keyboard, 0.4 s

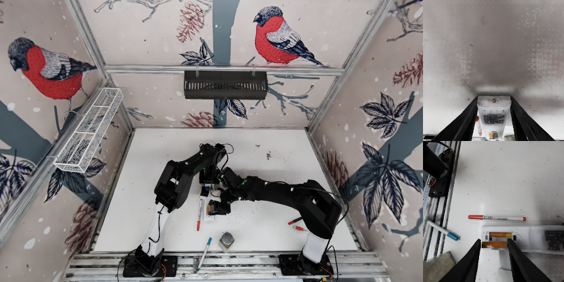R 14 829 307, -62 77 -16, 2 21 98, 42. L 5 869 441, -1 99 -12, 100 1 -1, 49. Camera 884, 1 76 64, 100 -2 0

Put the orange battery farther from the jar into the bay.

R> a1 f8 x7 L> x43
